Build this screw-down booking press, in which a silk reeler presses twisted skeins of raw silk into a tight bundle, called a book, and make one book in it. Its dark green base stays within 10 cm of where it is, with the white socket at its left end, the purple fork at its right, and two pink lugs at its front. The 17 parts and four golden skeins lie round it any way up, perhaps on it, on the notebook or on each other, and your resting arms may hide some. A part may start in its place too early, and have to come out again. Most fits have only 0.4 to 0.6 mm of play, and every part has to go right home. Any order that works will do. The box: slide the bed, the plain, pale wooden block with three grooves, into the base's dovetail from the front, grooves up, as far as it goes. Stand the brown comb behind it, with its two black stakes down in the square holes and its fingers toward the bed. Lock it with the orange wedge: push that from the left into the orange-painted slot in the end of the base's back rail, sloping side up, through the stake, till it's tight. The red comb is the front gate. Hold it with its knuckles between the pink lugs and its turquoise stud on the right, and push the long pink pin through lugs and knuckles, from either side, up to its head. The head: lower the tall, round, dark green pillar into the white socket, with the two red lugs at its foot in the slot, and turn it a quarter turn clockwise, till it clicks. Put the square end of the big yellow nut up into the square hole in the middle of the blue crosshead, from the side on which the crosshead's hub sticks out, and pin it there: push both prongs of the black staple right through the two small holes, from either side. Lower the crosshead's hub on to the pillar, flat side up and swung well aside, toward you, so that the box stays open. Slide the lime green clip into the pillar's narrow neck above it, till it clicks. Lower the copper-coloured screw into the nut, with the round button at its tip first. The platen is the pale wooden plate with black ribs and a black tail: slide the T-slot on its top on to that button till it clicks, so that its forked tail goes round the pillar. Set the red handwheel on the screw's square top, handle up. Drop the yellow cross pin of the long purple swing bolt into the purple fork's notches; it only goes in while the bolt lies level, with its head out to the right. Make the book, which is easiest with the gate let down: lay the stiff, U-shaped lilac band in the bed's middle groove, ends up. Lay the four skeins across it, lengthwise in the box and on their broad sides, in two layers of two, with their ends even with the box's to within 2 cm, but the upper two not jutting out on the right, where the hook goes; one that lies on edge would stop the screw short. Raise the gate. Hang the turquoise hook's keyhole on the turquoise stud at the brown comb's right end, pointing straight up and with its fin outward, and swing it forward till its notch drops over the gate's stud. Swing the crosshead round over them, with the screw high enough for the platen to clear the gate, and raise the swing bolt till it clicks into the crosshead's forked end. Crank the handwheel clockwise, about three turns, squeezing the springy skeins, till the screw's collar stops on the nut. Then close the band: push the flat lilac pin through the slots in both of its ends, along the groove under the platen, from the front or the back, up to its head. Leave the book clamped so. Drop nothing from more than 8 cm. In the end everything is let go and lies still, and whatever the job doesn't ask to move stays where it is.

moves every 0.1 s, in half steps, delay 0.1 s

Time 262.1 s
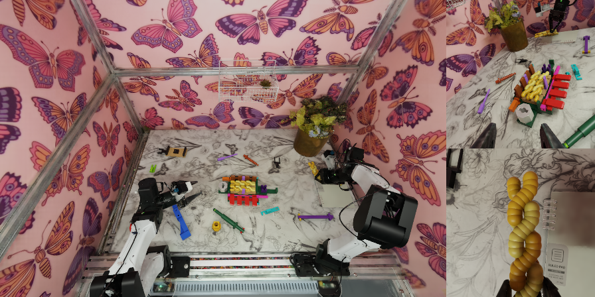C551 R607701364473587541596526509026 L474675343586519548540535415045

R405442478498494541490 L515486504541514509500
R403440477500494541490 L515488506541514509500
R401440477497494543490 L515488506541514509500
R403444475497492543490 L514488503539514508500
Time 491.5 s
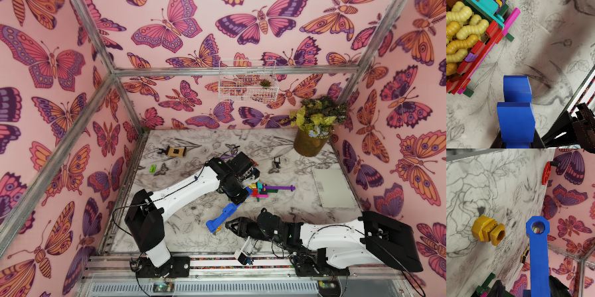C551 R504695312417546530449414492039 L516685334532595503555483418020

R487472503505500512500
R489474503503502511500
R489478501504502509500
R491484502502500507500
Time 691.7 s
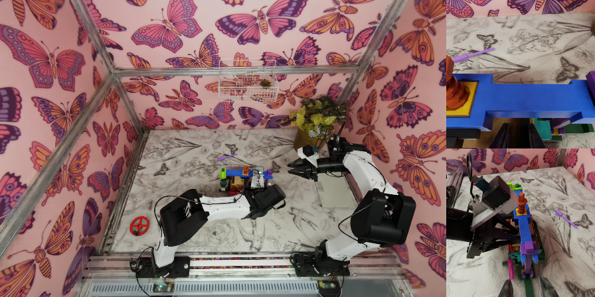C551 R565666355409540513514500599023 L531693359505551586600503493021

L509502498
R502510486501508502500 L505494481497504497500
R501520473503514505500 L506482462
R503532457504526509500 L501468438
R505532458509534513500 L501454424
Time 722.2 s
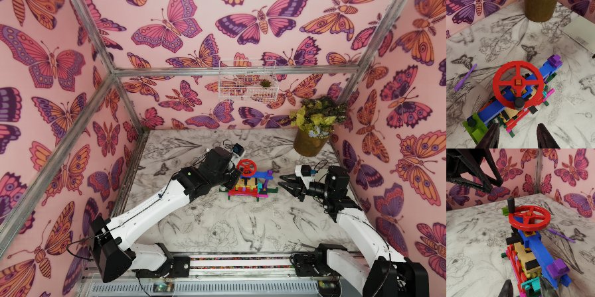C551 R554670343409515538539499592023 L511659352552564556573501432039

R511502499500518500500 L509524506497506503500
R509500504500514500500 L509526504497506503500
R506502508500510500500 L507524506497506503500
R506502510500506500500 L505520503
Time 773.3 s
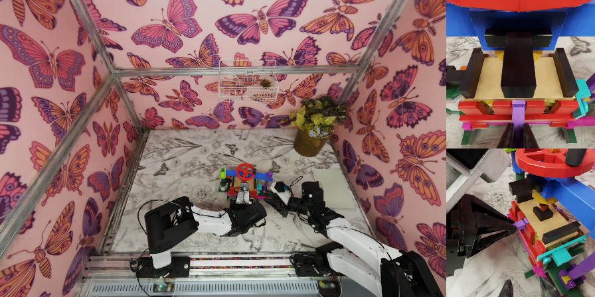C551 R544694337419541543547500588023 L518703349512549586599501486012

L501500504
hold
hold
L500500502500498500514
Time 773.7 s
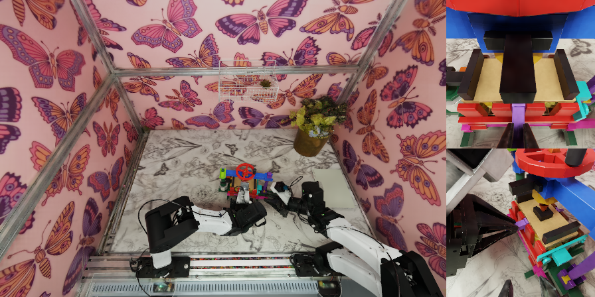C551 R544694337419541543547500588023 L519703349512549586599501486012

L500500502500498500513
L500498500500498500508
L503492497
L505492495
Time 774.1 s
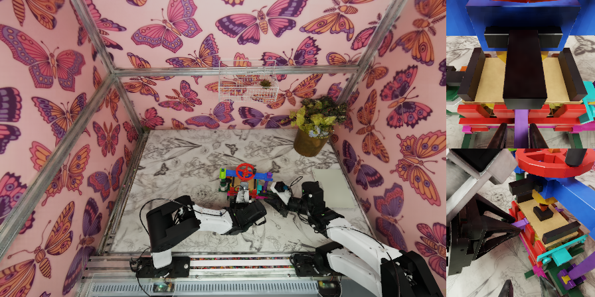C551 R544694337419541543547500588022 L518704350510550586599502487024

L503492497
L499480496
L497468495
L495454486
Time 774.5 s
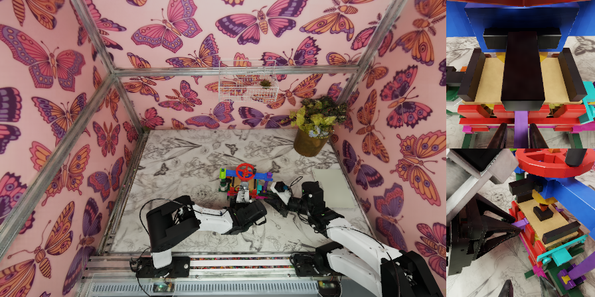C551 R544694337419541543547500588022 L518704350510550586599503487024

L495442478
L494446467
L491456465
L486468467
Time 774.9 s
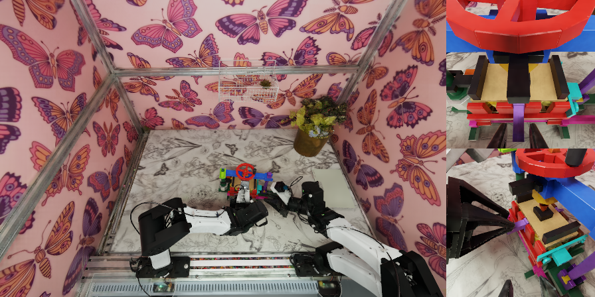C551 R544694337419541543547500588022 L518698346512550586599501485024

L484474473
L487476484504496499500
L489474487504496499500
L490472489507496498500
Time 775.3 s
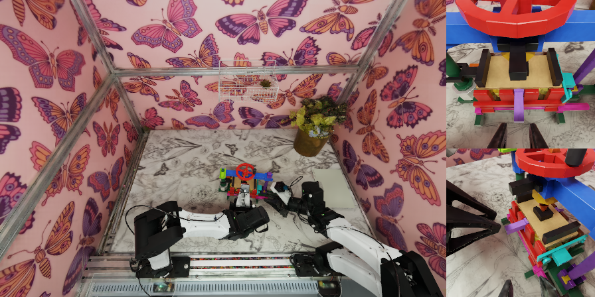C551 R544694337419541543547500588022 L517697342512552585599503485024

L491470485507496498500
L491470485507496498500
L491470485505496497500
L492472492505496497500
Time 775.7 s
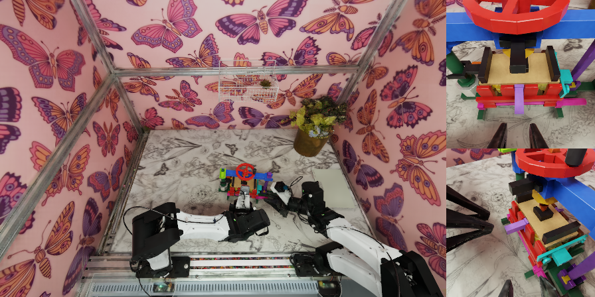C551 R544694337419541543547500588022 L517696340511552585599503485024

L491474496505496497500
L492478500507496498500
L494480500507496498500
L494480500507496496500
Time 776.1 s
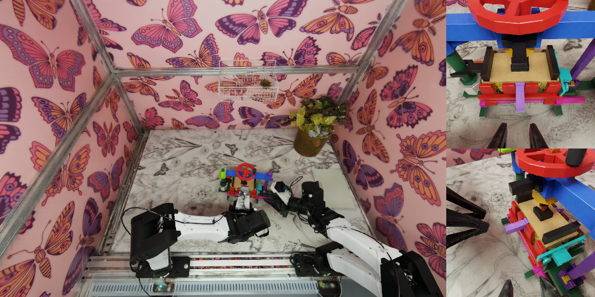C551 R544694337419541543547500588022 L517695339511552585599503485024

L494480500507496496500
L496482501505498497500
L496488501
L498496500
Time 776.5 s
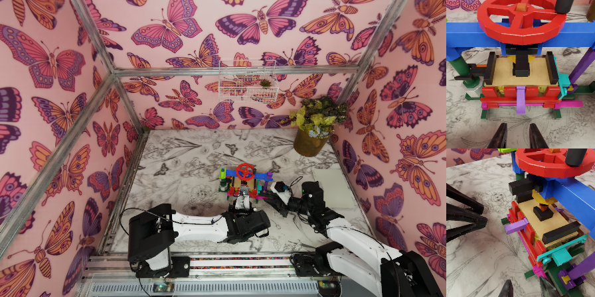C551 R544694337419541543547500588022 L516693339511549586599502486024

hold
hold
hold
hold
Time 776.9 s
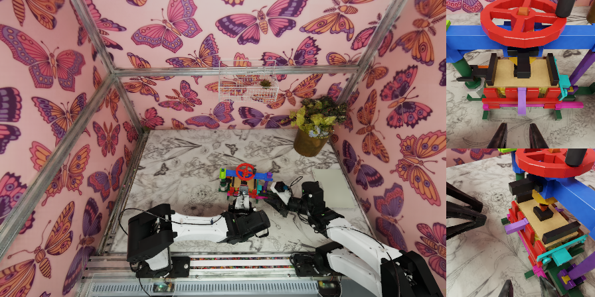C551 R544694337419541543547500588022 L516692339511549587599502487024

hold
hold
hold
hold
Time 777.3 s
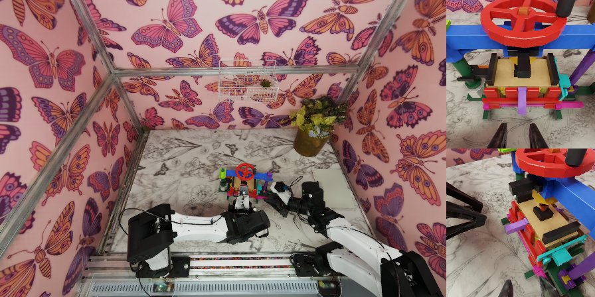C551 R544694337419541543547500588022 L516692339511549587599502487024

hold
hold
hold
hold
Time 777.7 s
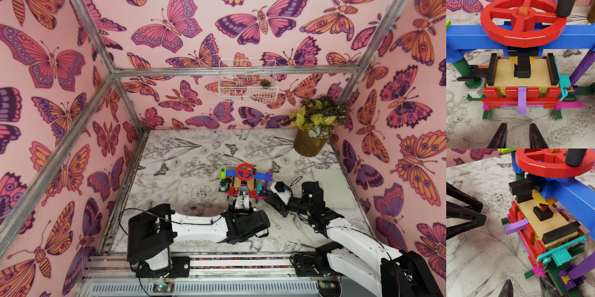C551 R544694337419541543547500588022 L516692339511549587599502487024

hold
hold
hold
hold
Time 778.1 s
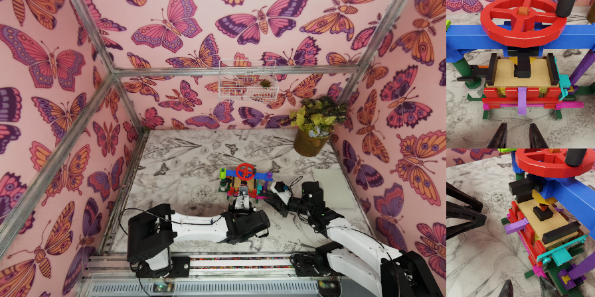C551 R544694337419541543547500588022 L516692339511549587599502487024

done
